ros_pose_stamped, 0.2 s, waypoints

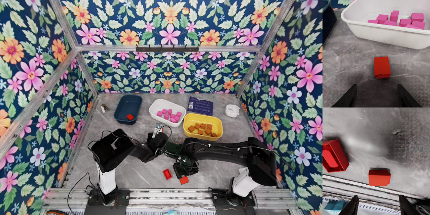R 91 -70 66, -14 -2 -99, 30 -95 -3, 60. L 340 71 40, 85 -8 -53, -15 -98 -10, 64. Camera -152 50 875, 65 0 -76, 0 -100 0
right_pose: {position: {x: 0.0914, y: -0.0695, z: 0.0662}, orientation: {x: -0.985, y: -0.154, z: 0.072, w: 0.002}}
right_gripper: {position: 0.0604}
left_pose: {position: {x: 0.3396, y: 0.0713, z: 0.0399}, orientation: {x: -0.869, y: 0.090, z: -0.487, w: 0.005}}
left_gripper: {position: 0.0638}

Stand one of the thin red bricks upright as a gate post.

right_pose: {position: {x: 0.0869, y: -0.0734, z: 0.0625}, orientation: {x: -0.985, y: -0.153, z: 0.085, w: -0.012}}
right_gripper: {position: 0.0595}
left_pose: {position: {x: 0.3528, y: 0.0603, z: 0.0653}, orientation: {x: -0.842, y: 0.046, z: -0.537, w: -0.028}}
left_gripper: {position: 0.0640}
